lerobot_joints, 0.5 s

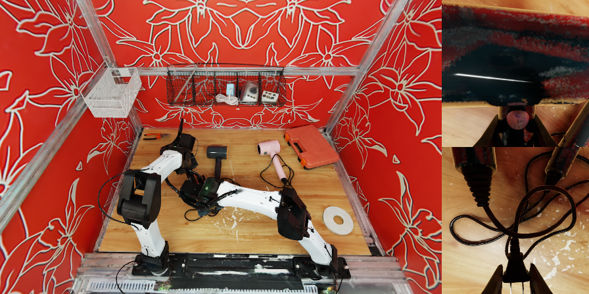R joints 71 129 114 -68 15 48, 203 120 93, 30 3 -95, 34 -94 8, 27. L joints -13 101 71 -37 -9 -38, 402 242 90, 40 7 -91, 44 -89 12, 34. Camera -151 65 889, 65 1 -76, 1 -100 -1
{"right_j1.pos": 70.5, "right_j2.pos": 128.7, "right_j3.pos": 114.4, "right_j4.pos": -68.2, "right_j5.pos": 14.7, "right_j6.pos": 47.8, "right_grip.pos": 28, "left_j1.pos": -12.7, "left_j2.pos": 101.2, "left_j3.pos": 70.8, "left_j4.pos": -36.9, "left_j5.pos": -9.5, "left_j6.pos": -38.3, "left_grip.pos": 36}

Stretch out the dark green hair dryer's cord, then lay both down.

{"right_j1.pos": 57.7, "right_j2.pos": 101.2, "right_j3.pos": 97.5, "right_j4.pos": -71.4, "right_j5.pos": 23.3, "right_j6.pos": 9.4, "right_grip.pos": 0, "left_j1.pos": -14.5, "left_j2.pos": 87.1, "left_j3.pos": 79.5, "left_j4.pos": -51.5, "left_j5.pos": -10.1, "left_j6.pos": -37.3, "left_grip.pos": 0}
